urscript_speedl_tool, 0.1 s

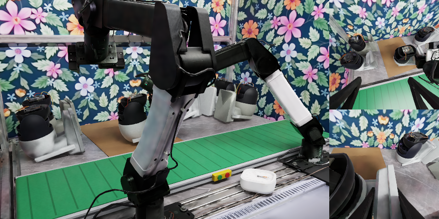R -18 272 1004, -22 47 86, 93 -17 33, 42. L -197 99 786, -22 58 78, 96 0 28, 96. Camera 411, 0 27 96, 100 -1 0

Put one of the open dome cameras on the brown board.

speedl(in_tool([-0.003, -0.001, -0.003, 0.03, -0.03, -0.03]), a=5) # right
rq_move(69) # right
speedl(in_tool([0.000, 0.000, 0.000, 0.00, 0.00, 0.00]), a=5) # left
rq_move(1) # left
